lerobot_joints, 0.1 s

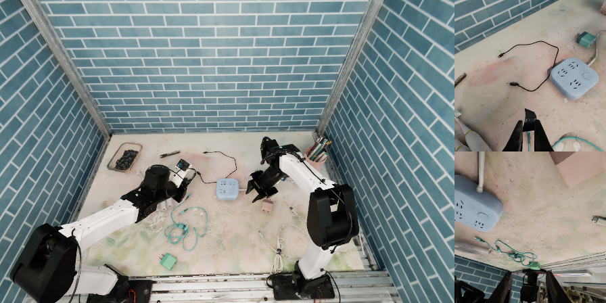R joints 13 99 78 -68 -29 69, 284 -151 124, -11 48 -87, -83 -52 -18, 36. L joints -29 80 43 2 5 10, 344 96 142, 68 -47 -57, -62 -78 -10, 13. Camera -133 -47 881, 65 -2 -76, -3 -100 0
{"right_j1.pos": 13.3, "right_j2.pos": 98.9, "right_j3.pos": 77.9, "right_j4.pos": -68.3, "right_j5.pos": -29.1, "right_j6.pos": 68.8, "right_grip.pos": 39, "left_j1.pos": -28.8, "left_j2.pos": 79.9, "left_j3.pos": 43.4, "left_j4.pos": 1.5, "left_j5.pos": 4.6, "left_j6.pos": 9.8, "left_grip.pos": 14}

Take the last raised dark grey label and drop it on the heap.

{"right_j1.pos": 7.9, "right_j2.pos": 96.1, "right_j3.pos": 75.3, "right_j4.pos": -73.0, "right_j5.pos": -28.3, "right_j6.pos": 60.0, "right_grip.pos": 39, "left_j1.pos": -17.4, "left_j2.pos": 82.6, "left_j3.pos": 51.3, "left_j4.pos": -11.5, "left_j5.pos": 7.4, "left_j6.pos": 8.4, "left_grip.pos": 0}
